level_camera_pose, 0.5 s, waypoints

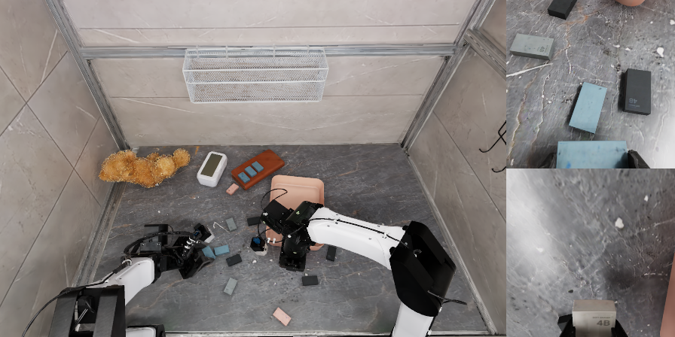R 102 819 346, -3 100 2, 21 -1 98, 23. L -147 841 380, 64 66 40, 54 -1 -84, 44. Camera 885, 0 76 65, 100 1 0
R526705337497600502521499598023 L463710345564566540554499416044

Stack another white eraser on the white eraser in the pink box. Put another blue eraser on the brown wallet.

R528698341497600502515499599011 L469705363559564549562502422030
